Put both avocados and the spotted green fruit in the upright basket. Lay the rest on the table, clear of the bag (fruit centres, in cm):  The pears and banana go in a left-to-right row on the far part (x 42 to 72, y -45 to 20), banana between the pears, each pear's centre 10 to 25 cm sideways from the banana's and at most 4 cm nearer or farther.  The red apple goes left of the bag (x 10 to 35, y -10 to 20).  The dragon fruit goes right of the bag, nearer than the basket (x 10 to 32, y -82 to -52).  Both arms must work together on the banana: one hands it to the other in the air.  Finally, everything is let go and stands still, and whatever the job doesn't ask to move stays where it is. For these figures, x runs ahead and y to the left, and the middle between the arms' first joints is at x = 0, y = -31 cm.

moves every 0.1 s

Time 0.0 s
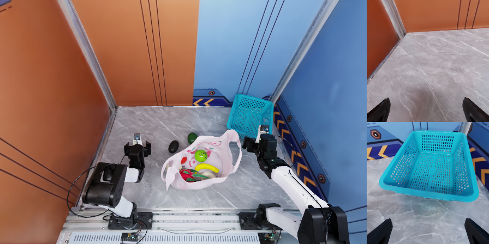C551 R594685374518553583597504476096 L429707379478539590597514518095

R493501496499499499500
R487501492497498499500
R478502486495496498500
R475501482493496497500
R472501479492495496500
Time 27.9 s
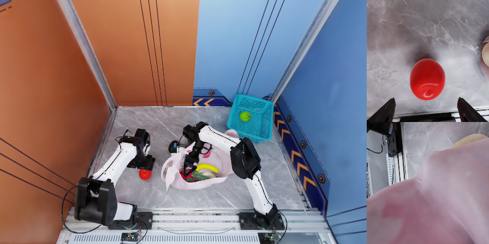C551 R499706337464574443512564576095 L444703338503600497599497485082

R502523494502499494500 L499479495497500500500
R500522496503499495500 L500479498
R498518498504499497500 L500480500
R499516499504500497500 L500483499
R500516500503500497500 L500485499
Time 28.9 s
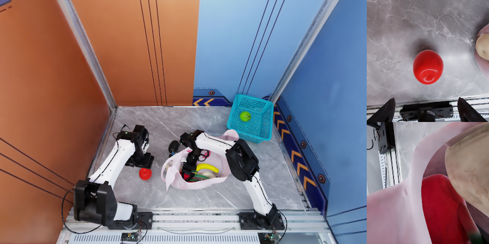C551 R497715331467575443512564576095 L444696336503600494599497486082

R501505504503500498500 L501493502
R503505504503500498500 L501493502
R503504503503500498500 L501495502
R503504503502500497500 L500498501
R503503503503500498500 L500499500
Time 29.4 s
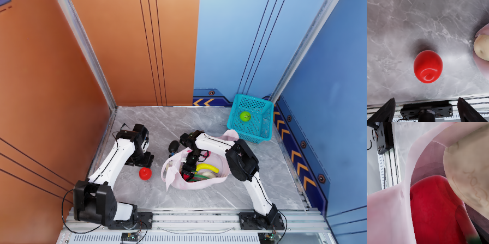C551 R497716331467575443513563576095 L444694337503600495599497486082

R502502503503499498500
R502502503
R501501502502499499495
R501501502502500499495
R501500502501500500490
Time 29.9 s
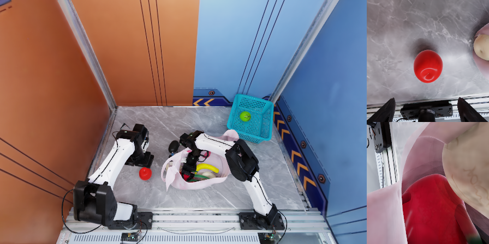C551 R497716331468576444514562577090 L444694337503600495599497486082

R500501503501500500490
R500501503501500500490
R500501502501500500490
R500501502501500500490
R500501502501500500495
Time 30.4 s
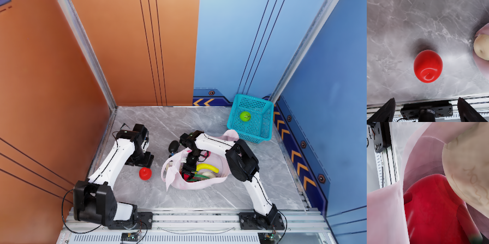C551 R497716331468577444514562577084 L444694337503600495599497486082

R500501502501500500495
R500501502501500500495
R500501501501500500505
hold
R502494501
R505486501
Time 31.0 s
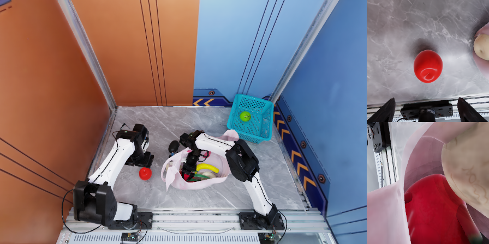C551 R497716332469577445514561578084 L444694337503600495599497485082

R509476500500501499500
R511466499499502499500
R516455498499507498500
R520448497499512496500
R526448495499517494500
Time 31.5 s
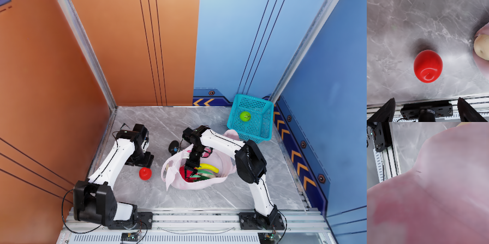C551 R502705335469583453519554582084 L444694337503600495599497485082

R532455492498520492500
R539467490496523490500
R541474492496525490500
R543481493497526490500
R542484495498527492500
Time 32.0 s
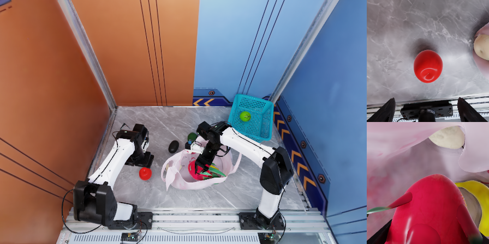C551 R518692335467589467547545576084 L444694337503600495599497485082

R541490496499528493500
R539494498499528495500
R537498499500528496500
R536501500500528498500
R535502501501528500500
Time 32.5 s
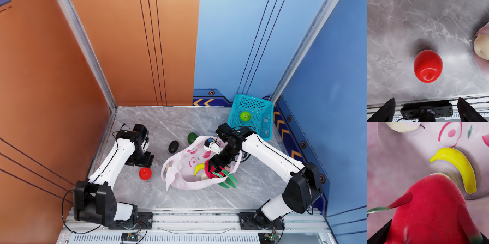C551 R536691335466593484574537556084 L444694337503600495599497485082

R533503502501528501500
R532502503502528502500 L507501499500503500510
R531502503502528503500 L514501498501506500510
R531502503502528505500 L523502497502510500506
R531503503502527506500 L529503496502513500500
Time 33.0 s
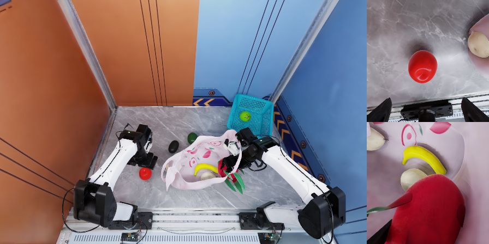C551 R553691336465594503590533528084 L448694336502600495597497478092

R531503504502526507500 L533503495503516500500
R531503504503525508500 L535504494504518500500
R531503504503525510500 L535505493504520501500
R531502504503524511500 L534506494505521501500
R530503505504523513500 L532507494505522502500
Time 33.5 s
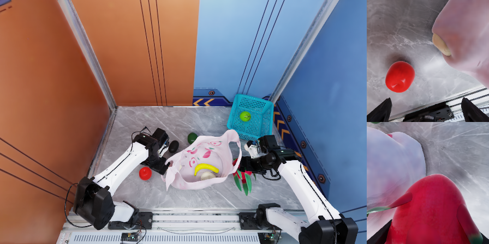C551 R569693336466592520594535498084 L461694335503600500589497455092

R529503505504521515500 L531507495505523502500
R528505505505519517500 L531508495504523503500
R527506506506517517500 L531509496504523503500
R524510507508514517500 L532508497505523503500
R523512508509512517500 L533505499506523503500
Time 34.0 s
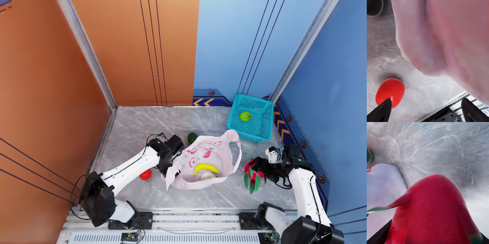C551 R589698336467587536581546464084 L475697332501600504569502427092

R519516509510509516500 L533503500507521502500
R515518511510507515500 L532501502507519502500
R505511511510502512500 L522501503505513501500
R501510512510499510500 L519501503504510501500
R500508512510497508500 L516501502504508501500
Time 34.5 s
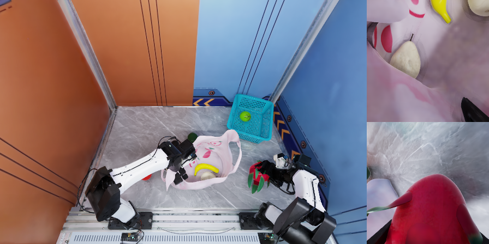C551 R598706336464583543572554456084 L485697332501600508553506415092

R500510510509497508500 L516501501504507502500
R498510508507497507500 L515501501503507501500
R496508508508497506500 L512501502503505501500
R495506508508497506500 L510501502503504501500
R494505507507497507500 L509501501503504501500
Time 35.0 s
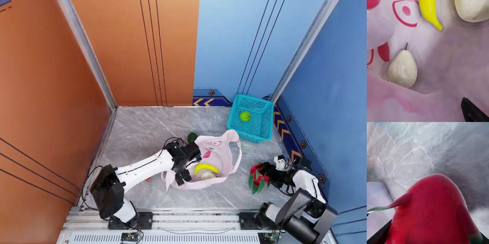C551 R600712337464582544571555457084 L489698332500600510546509412092

R493501507506497507500 L507501501502503500500
R492501506506497507500 L505501502
R492502506506497507500 L504501502
R492505505506497508500 L504501502
R492503504506498508500 L503501502
